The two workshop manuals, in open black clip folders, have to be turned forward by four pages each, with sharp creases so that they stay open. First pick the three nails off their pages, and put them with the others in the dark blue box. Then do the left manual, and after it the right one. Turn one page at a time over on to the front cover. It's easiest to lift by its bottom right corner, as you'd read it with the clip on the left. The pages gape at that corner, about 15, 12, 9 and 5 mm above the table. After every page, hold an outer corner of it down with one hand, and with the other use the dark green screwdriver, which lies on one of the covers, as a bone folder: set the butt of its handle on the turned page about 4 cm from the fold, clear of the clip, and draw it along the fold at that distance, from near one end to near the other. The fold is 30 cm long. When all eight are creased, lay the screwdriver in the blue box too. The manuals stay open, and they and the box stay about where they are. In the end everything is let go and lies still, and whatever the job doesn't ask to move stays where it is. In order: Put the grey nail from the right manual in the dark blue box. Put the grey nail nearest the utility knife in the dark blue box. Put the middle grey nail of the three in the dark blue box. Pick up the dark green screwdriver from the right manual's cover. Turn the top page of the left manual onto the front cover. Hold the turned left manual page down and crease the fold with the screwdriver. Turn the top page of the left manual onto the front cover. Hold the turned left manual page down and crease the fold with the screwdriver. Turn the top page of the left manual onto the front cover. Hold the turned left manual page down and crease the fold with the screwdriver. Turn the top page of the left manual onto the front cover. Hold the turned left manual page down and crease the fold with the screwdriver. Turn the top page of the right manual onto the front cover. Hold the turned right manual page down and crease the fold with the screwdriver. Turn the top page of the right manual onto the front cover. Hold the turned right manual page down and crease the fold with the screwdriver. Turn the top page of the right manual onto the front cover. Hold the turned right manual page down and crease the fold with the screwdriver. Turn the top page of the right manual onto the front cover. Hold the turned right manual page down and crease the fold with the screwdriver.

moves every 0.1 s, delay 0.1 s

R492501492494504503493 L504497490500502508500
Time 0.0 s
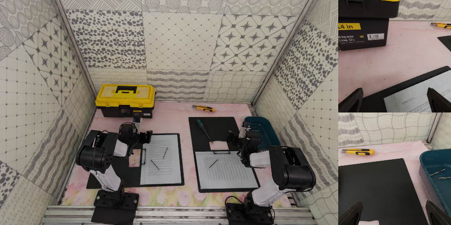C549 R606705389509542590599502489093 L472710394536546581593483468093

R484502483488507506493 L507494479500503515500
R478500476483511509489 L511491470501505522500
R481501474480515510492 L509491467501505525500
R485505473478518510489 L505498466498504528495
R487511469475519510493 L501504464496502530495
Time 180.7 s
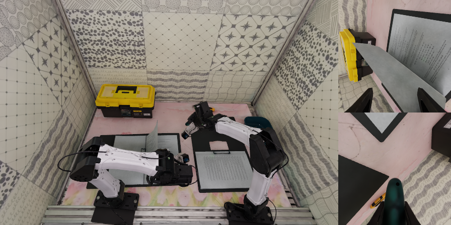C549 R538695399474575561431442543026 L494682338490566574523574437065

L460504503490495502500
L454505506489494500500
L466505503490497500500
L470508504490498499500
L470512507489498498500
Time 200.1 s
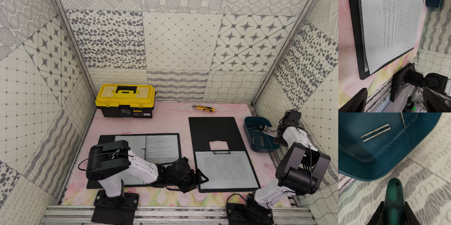C549 R660693371552579533540444573026 L548711316583556507555417510081

L509516500
L509511500
L508510500
L508511500
L508511500
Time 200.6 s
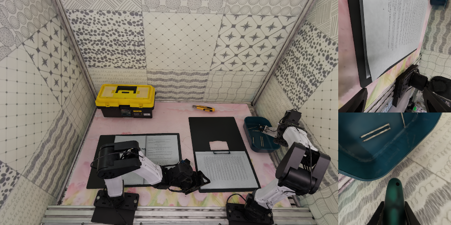C549 R660693371552579533540444573026 L550713316583555507555417510081

L507510500
L504509500
L501509500
L500510500
L499510500
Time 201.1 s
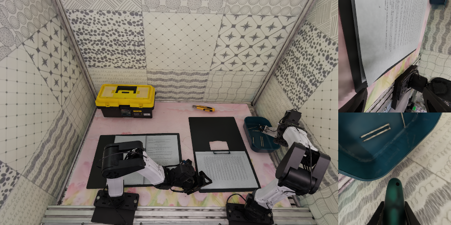C549 R660693371552579533540444573026 L552713316584554507554416510081

L499510500
L499508500
L499504500
hold
hold
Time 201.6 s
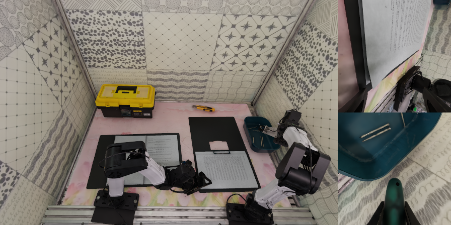C549 R660693371552579533540444573026 L552716316583556507555417510081

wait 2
L501503499
L503504499
L503504499
L503501500
L502497501
L502497501
L502498501
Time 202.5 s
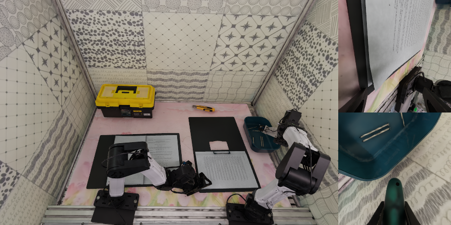C549 R660692371552579533539444573026 L553717316582556507556418510081

L502498501
L501498501
hold
hold
hold
L500499500
L500498500
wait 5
L499498501
L499498501
L500498501
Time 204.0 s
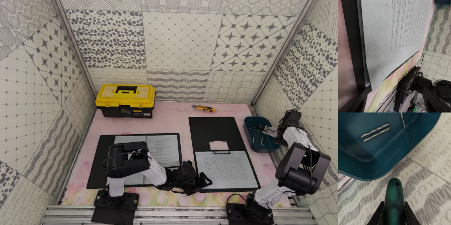C549 R660692371552579533539444573026 L553717316582556507556418510081

L500497500
L501496500
L501497500
hold
hold
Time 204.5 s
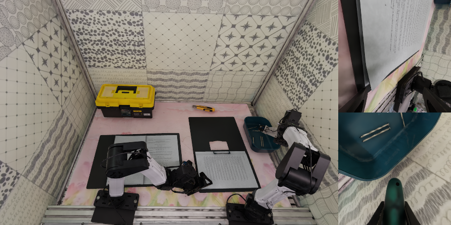C549 R660692371552579533539444573026 L553716316583556507555417510081

hold
L500500499500501500471
L500500499500501500471
L500500499500501500484
hold
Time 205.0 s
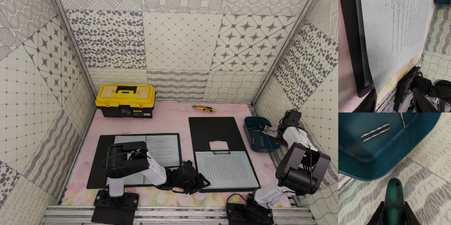C549 R660692371552579533539444573026 L553716316582556507555417510052

hold
hold
L501494502
L502487503
L502487503
L501492503
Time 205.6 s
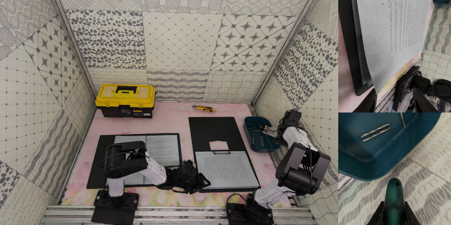C549 R660692371552579533539444573026 L554713316583555506555417509052

L499501503
L497505502
L498504502
L498504503
L499503502
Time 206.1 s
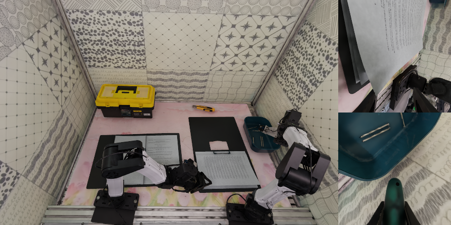C549 R660692371552579533539444573026 L554712316583556506555417509052

L499502502
L499502500
L500502500
L500502500
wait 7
L504499505
L508496511
L511488515
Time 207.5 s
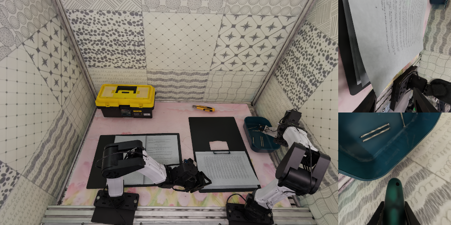C549 R660692371552579533539444573026 L555712318583556507555417510052

L511481516500499500500
L508474517500498501500
L504468519500496502500
L501471515500497501500
L499467518501496501500
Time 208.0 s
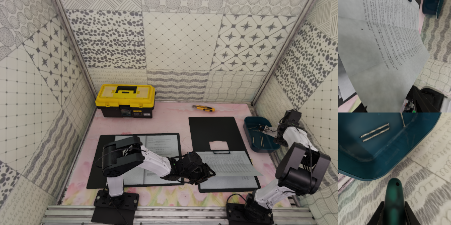C549 R660692371552579533539444573026 L559704326582556510555417512052

L497467521502495503500
L497468523502495504500
L496466528502494504500
L495468532502493504500
L493472535502493505500
